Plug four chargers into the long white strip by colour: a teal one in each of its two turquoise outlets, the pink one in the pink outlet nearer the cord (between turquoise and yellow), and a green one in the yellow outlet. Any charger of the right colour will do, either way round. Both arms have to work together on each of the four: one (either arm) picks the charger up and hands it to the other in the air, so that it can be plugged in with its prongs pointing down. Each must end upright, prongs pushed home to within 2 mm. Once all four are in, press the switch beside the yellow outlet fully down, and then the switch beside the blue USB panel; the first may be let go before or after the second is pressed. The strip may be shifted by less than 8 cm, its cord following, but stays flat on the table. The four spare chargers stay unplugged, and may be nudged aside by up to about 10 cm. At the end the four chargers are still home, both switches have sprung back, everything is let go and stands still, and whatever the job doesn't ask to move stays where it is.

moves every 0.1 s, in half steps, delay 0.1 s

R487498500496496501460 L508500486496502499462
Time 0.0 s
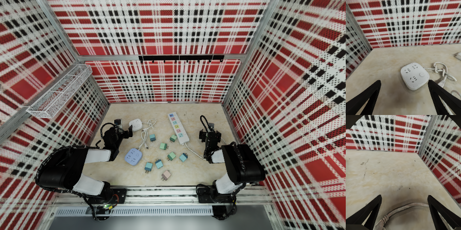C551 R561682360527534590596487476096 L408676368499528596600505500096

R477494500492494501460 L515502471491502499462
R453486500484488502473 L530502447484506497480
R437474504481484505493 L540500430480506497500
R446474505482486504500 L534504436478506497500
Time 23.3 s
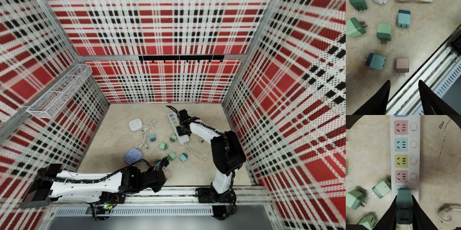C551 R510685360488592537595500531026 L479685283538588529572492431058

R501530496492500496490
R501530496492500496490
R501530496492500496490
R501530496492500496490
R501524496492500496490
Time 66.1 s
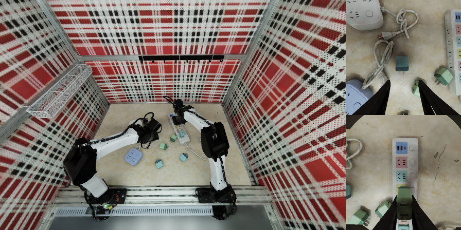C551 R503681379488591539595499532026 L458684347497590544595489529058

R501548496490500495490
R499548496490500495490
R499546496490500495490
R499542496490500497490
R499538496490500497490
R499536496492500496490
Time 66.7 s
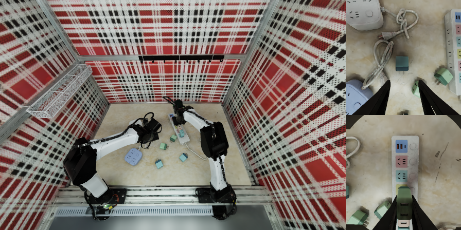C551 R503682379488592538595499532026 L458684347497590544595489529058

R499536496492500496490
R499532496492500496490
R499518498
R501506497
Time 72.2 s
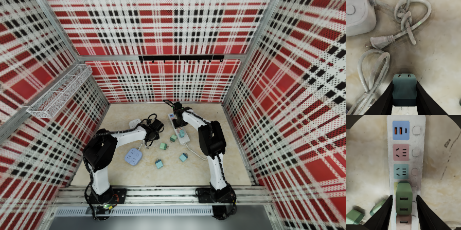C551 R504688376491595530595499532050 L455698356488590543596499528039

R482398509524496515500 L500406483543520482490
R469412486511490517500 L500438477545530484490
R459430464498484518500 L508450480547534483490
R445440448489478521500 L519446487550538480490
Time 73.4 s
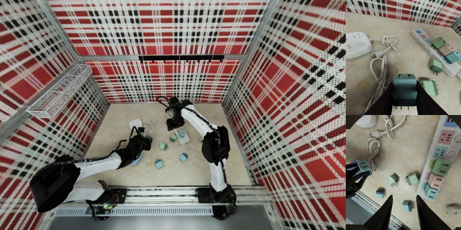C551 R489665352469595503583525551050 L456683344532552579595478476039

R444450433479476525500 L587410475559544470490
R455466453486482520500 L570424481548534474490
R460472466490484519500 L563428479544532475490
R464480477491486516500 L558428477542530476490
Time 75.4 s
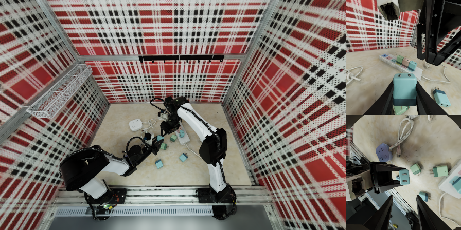C551 R481656338459590482571543556050 L476670338565510576576481438039

R484500508503498508500 L507480489506506494490
R490500508 L502482495505502496490
R496498506 L501488497
R499498504 L500492500
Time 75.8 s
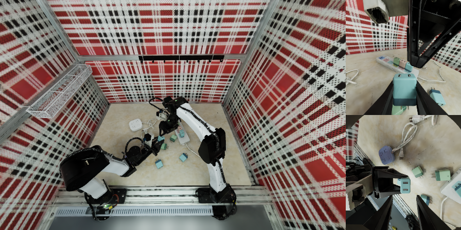C551 R479656338456588483568545557050 L478668336568507573573482434039

L498494501
L498494501
L498496501
hold
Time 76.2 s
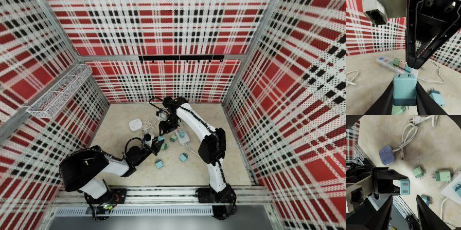C551 R478656338456588483568545557050 L478667336568506573573482434039

hold
L498504501
L498504501
L498504501
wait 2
R496514495
R490526491499502503500
R485542488
R477544485
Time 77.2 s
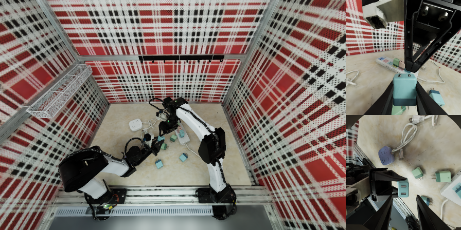C551 R478659338456588482568545557050 L478667336568506573573482434039

R472526487504502505500
R473516491506502506500
R481506494506502506500
R488498496504504505500
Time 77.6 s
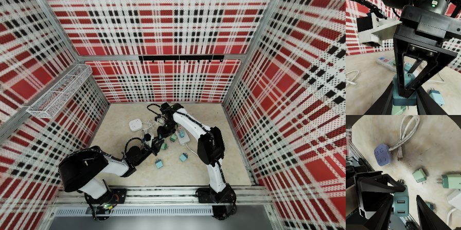C551 R475667337457588481568546557050 L478668336568506573573482434039

R494488496504504505500
R498486494504502505500
R499486492
R500484489
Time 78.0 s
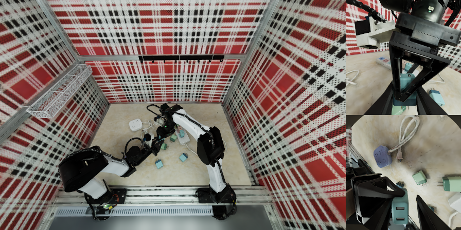C551 R474669337456588482569546557050 L478668336568506573573482434039

R500484489
R501484491
R498486494501502502460
R499492498501502502460
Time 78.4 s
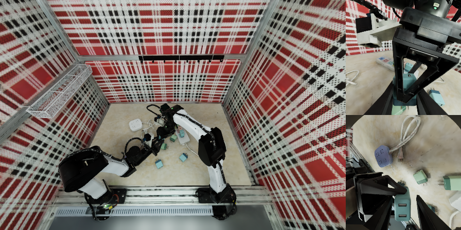C551 R474667336455588483568546557040 L478668336568506573573482434039

R499500498500500500469
R500502500500500500475
R500500500499500498475
R500500500499500498475
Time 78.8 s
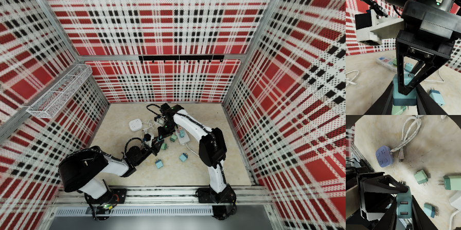C551 R474667336455588483568546557026 L478668336568506573573482434039

L501500502499500498520
L501500502499500498520
L500500500499500498518
hold
hold
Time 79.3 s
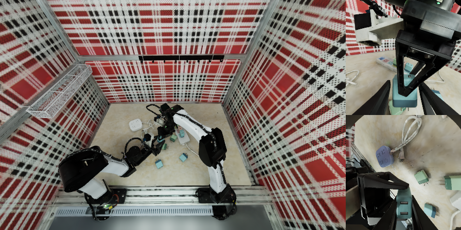C551 R473667336455588483568546557026 L478667336568506573573482434058

hold
R514486516502502499490 L496502495
R527472526503504497490 L490502489
R538482552512510493490 L483502483
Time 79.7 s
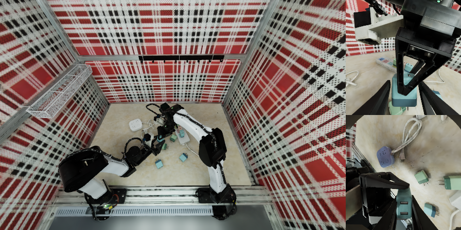C551 R473664336454587484568546557026 L477667335568506573573482434058

R548502572517516488490 L480498480
R550526580517518483490 L482492481
R547530587519520482490 L481492483
R541534596524520483490 L481496482
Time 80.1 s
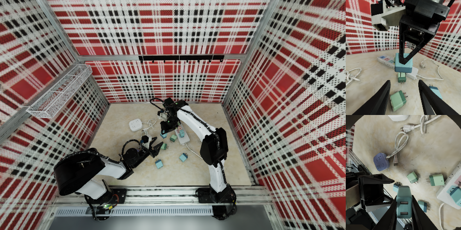C551 R480661346457590495574539555026 L474668332568506573573482434058

R541538602524522483490 L479498482
R543538606525524482490 L483498500500500500500
R544536609527524482490 L489500517
R544534609528524483490 L494502530499500503500
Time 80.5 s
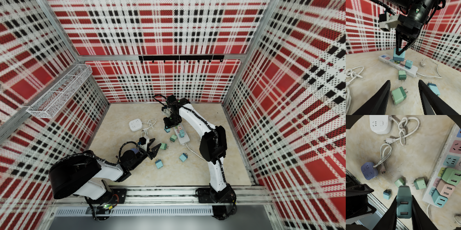C551 R485664357463593507581529551026 L471668331567507574574482435058

R545532611528524483490 L502504533
R546532613530526483490 L510506535497504503500
R546530613530526483490 L512516534496506506500
R546532613530526483490 L511520530495506508500
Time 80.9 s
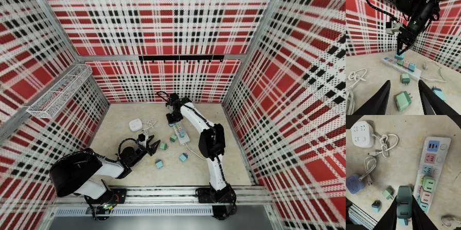C551 R491668372472593523588515544026 L470666337566505575574481436058

R544530609528526483490 L510522526495504508500
R541528602527524486490 L510520522495504508500
R534524581521520488490 L509520518494504506500
R529532562516514490490 L506518517496504508500
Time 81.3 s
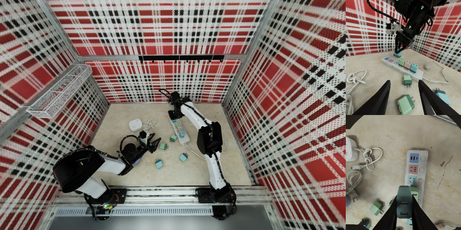C551 R495671382479592534592507538026 L471667340566506575574481436058

R524536549510512492490 L506518517496504508500
R521542541507510491490 L506518517496504506500
R519546536505510492490 L507518514496502506500
R517540530504508492490 L506516511496502506500
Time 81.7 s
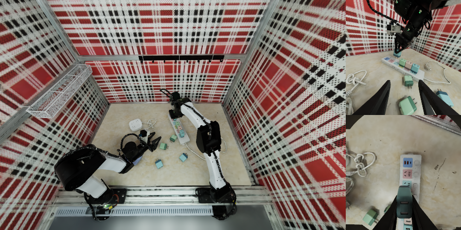C551 R497673387483591537594503535026 L471668342567507574574481435058

R515536524502508495490 L505516509496502506500
R516536520502506495490 L505514509498502505500
R516538520501506496490 L504514511498502505500
R517544517500506494490 L504514511498502505500
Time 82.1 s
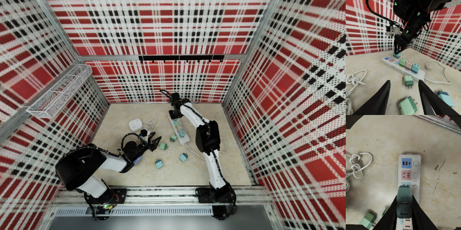C551 R497675388484591538594502534026 L471668343567508574574481436058

R517548513498506494490 L504512511498502505500
R517546513498506494490 L505510509498502505500
R517540513498506494490 L505512507498502505500
R517536513500506494490 L505514507498502505500
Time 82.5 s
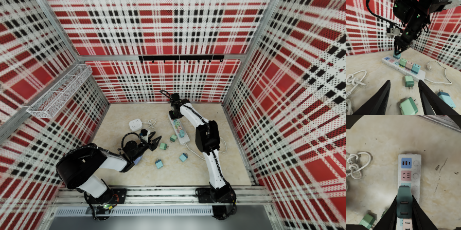C551 R497677388485592537594502534026 L471668343567508574574481436058

R517534513501506496490 L505512507498502505500
R517532513501506496490 L502512506498502505500
R517532513501506496490 L501508502
R515526512501504496490 L500506500
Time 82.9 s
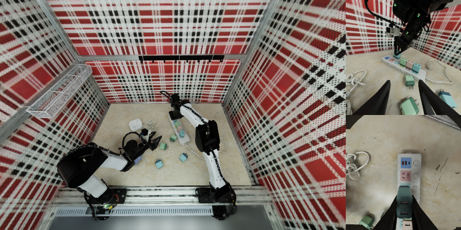C551 R497679388486592537594501533026 L472669344567510574574481435058

R510518509
R504510505
hold
hold
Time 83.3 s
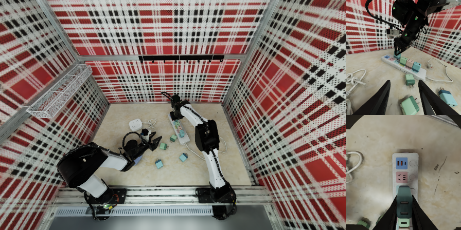C551 R499681390488592538595500532026 L472670344567511573574482435058

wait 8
R502498493
R502496489
R502494489
R502484493
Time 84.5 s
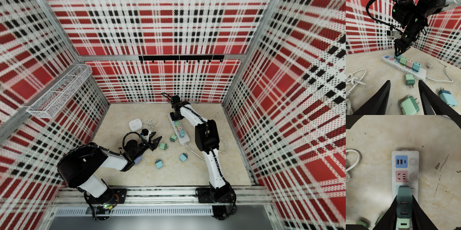C551 R500684388489593535595499532026 L472670344567511573574482435058

R497474499
R498472501505500502490
R497470499
R497470499
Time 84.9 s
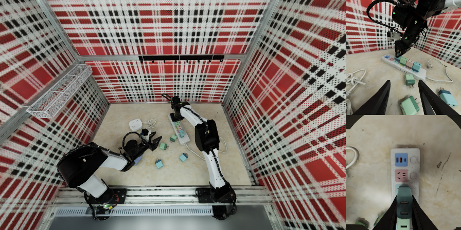C551 R500685388489593536595499532026 L472670344567511573574482435058

R497470499
R499470498
R500472500
R498474501
R499484503
R499494503
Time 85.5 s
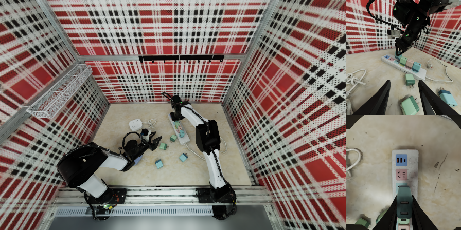C551 R500681388488592537595499532026 L472670344567511573574482435058

hold
hold
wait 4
R498500501
R498502501
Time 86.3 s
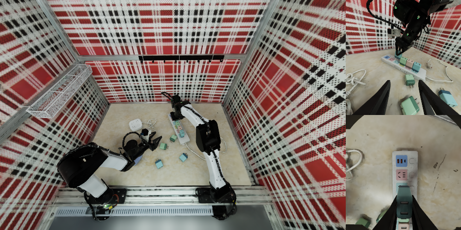C551 R500680388488592538595499532026 L472670344567511573574482435058

R498504501
R499504503
R498504501
R500504500
R500508500
R500508500
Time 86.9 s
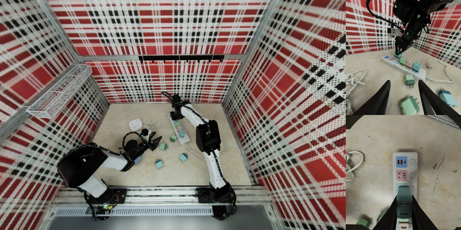C551 R500680389488592538595500532026 L472670344567511573574482435058

R499508498
R501510497
R501510497
R501510497
R501510497
R501510497
R501510497
R501510497
R501508497
R499506498
R499512498
R499518498497500499490
R501520497495500498490
R501524497
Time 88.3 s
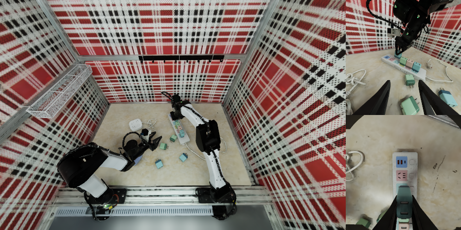C551 R500680389488592538595499532026 L472670344567511573574482435058

R501526497
R501522497495500498490
R501522497
R502524499
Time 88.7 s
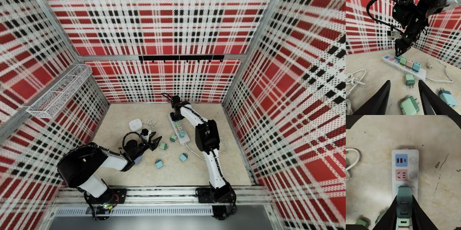C551 R500684388489593536595499532026 L472670344567511573574482435058

R500518500
R500518500497500499490
R499520498
R501520497
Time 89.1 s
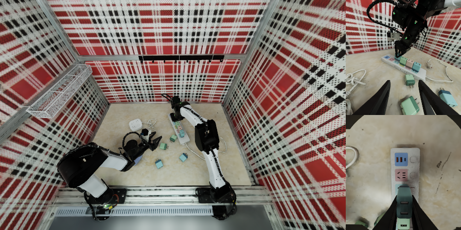C551 R500685388489593535595499532026 L472670344567511573574482435058

R503518497
R503516497
R501514497
R501512497
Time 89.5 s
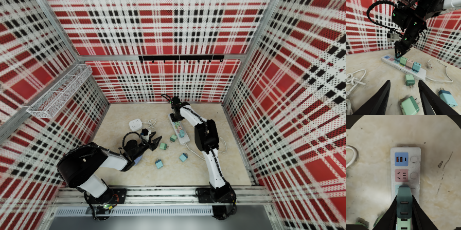C551 R500686388489593535595499532026 L472670344567511573574482435058

R501512497
R501512497
R501510497
R503506497
R503506497
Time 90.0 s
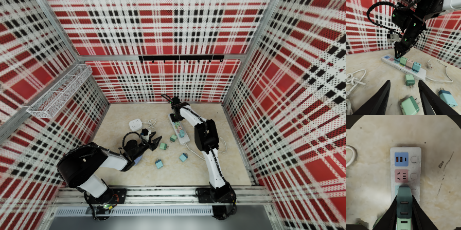C551 R500686388489593535595499532026 L472670344567511573574482435058

R501506496
R501506496
R501506497
R503504497
R503504497
R501504497
R501504497
R501504497
R504512492495500498490
R505520490495500498490
R506536483490500495490
R510550475485500493490
R516564467479500490490
R517580460475500490490
R517578460475500490490
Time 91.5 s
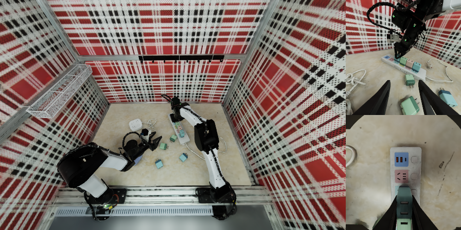C551 R500687388489593535595499532026 L472670344567511573574482435058

R515572460475500490490
R516566462478500491490
R516566462478500491490
R512544474485500493490
R505522485490500497490
R502506493495500498490
R499492498500500500490
R499494498
R502494499
R502494499
R501494497
R499494498
R499494498
R502494499
R502494499
R501494497
R499494498
R499496498
R501496497
R502496499
R499496498500500500532
R499498498500500500532
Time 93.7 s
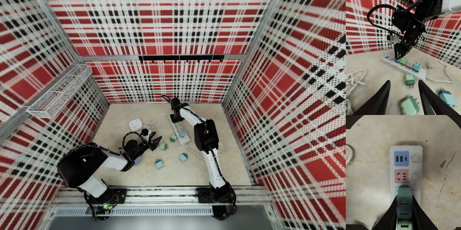C551 R500688388489593534595499532028 L472670344567511573574482435058

R498496501500500500527
R494490513508500504500
R494472506512500509500
R494454496517500513500
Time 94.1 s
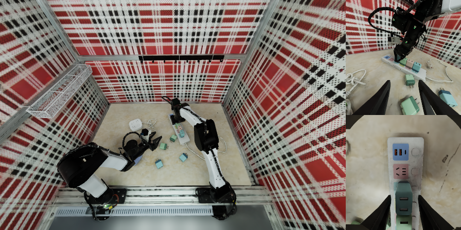C551 R501689386491595531595499532057 L472670344567511573574482435058

R500422477521500518500
R497378469530498525500
R493370481534498528500
R489392487531498527500
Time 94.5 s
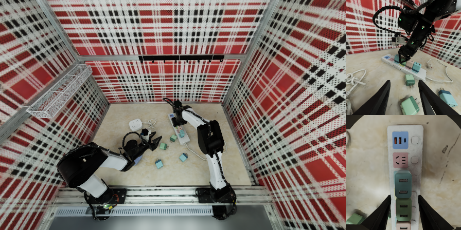C551 R503682378487593535595501531057 L472670344567511573574482435058

R489454498518498519500
R492508503504498511500
R495532508498498505500
R495538510495500504500
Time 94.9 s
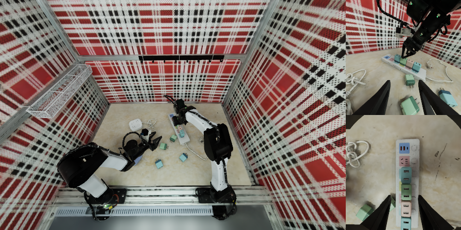C551 R503678377483590539595504532057 L472670344567511573574482435058

R497538510
R495530508497500503500
R493518509
R493516509499500504500
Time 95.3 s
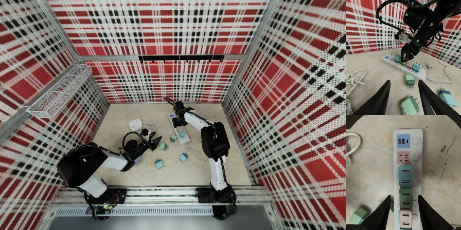C551 R503685376485592535595504531057 L472670344567511573574482435058

R493514509
R490516508
R490512508501498504500
R488512509
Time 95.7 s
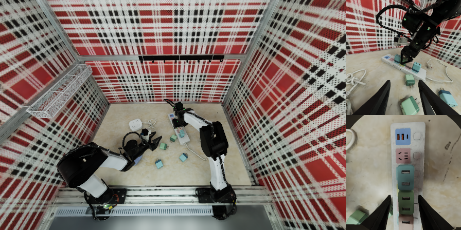C551 R503688376485593533595504531057 L472670344567511573574482435058

R488512509501498504500
R488506509
R488500509
R489494510504498505500
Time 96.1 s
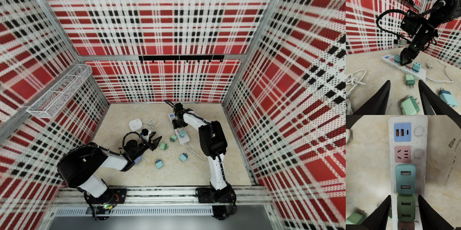C551 R503691376486594531595504531057 L472670344567511573574482435058

R489492510504498505500
R489492510504500505500
R491492510504500505500
R493492509504500505500
R494494506
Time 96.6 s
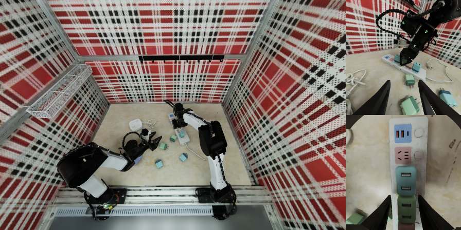C551 R503690377485594532595504531057 L472670344567511573574482435058

R495496504
R497496503
hold
hold
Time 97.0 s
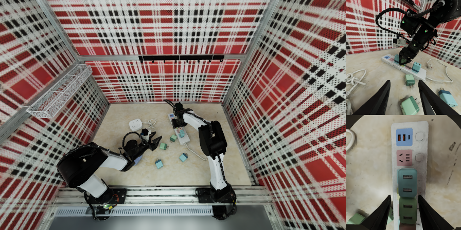C551 R502690378484593533595505531057 L472670344567511573574482435058

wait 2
R500508500
R500514500
R500514500
R501520497497498499500
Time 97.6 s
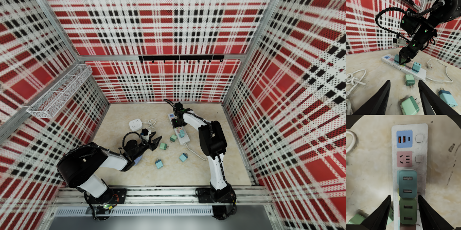C551 R502690378484593534595506531057 L472670344567511573574482435058

R502524495495498498500
R504528492493498498500
R504530492492498496500
R502520493
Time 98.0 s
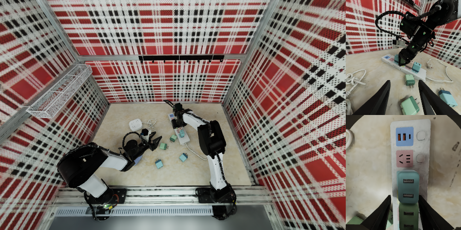C551 R501692378484593532595506531057 L472670344567511573574482435058

R500516494
R504516492
R504516492
R504516492
R504516492
R505516492
R505516492
R503514490
